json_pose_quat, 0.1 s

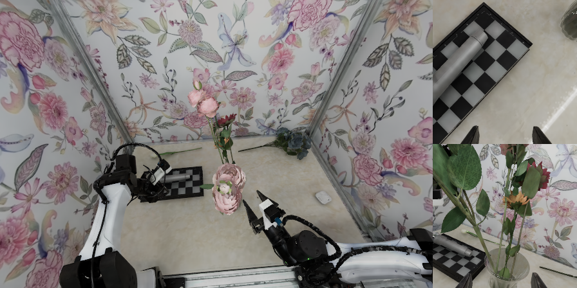R 184 -46 294, 89 43 14, 41 -90 17, 52. L 308 281 191, 39 -40 -83, -71 -70 1, 47. Camera -78 71 832, 69 -2 -72, -7 -100 -3
{"right": {"position": [0.184, -0.046, 0.294], "rotation": [0.107, -0.623, -0.200, -0.749], "gripper": 0.052}, "left": {"position": [0.308, 0.281, 0.191], "rotation": [0.118, 0.883, -0.367, 0.268], "gripper": 0.047}}

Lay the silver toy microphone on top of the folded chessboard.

{"right": {"position": [0.181, -0.045, 0.286], "rotation": [0.112, -0.623, -0.219, -0.742]}}
